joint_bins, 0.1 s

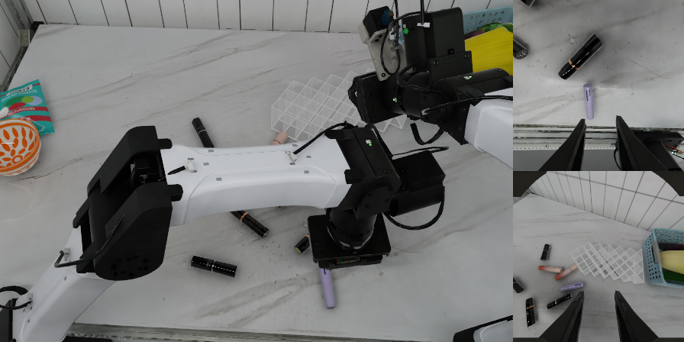R joints 19 81 62 -21 -5 -4, 386 -160 191, 69 32 -66, 42 -91 0, 45. L joints -70 130 116 -72 0 -78, 152 -129 73, 2 -5 -100, 13 -99 5, 40. Camera -149 -21 728, 57 4 -82, 6 -100 -1

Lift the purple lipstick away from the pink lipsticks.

127 128 128 128 126 127 116 128 128 127 128 127 128 104
